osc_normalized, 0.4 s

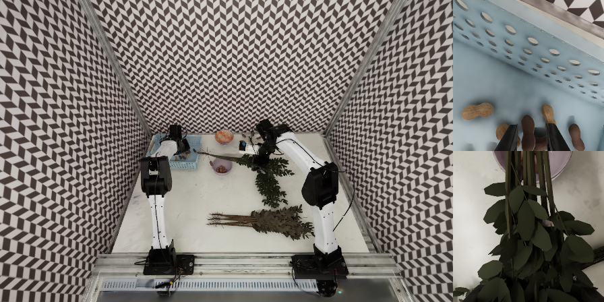R 412 -67 142, 6 35 -94, 98 -21 -1, 78. L 592 332 41, 56 3 -83, 33 -92 20, 26. Camera -115 55 888, 63 2 -78, 0 -100 -2

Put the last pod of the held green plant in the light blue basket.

[0.000, 0.000, 0.000, 0.000, 0.000, 0.000, -0.55, -0.217, -0.174, 0.419, -0.042, 0.071, 0.005, 0.29]
